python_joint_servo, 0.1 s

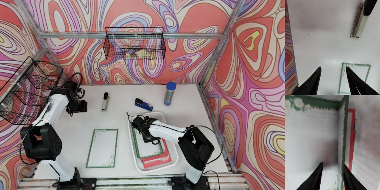R joints 47 102 65 -52 20 34, 253 -116 41, 26 -21 -94, 19 -95 26, 47. L joints 4 102 90 -63 -1 0, 386 338 143, 24 3 -97, 9 -100 -1, 61. Camera -99 -41 883, 64 -1 -77, -1 -100 0
right.servo_j([0.820, 1.775, 1.127, -0.906, 0.341, 0.592])
right.gripper.move(0.047)
left.servo_j([0.072, 1.786, 1.570, -1.106, -0.015, 0.005])
left.gripper.move(0.061)

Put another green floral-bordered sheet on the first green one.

right.servo_j([0.718, 1.677, 0.994, -0.761, 0.088, 0.473])
right.gripper.move(0.039)
left.gripper.move(0.060)
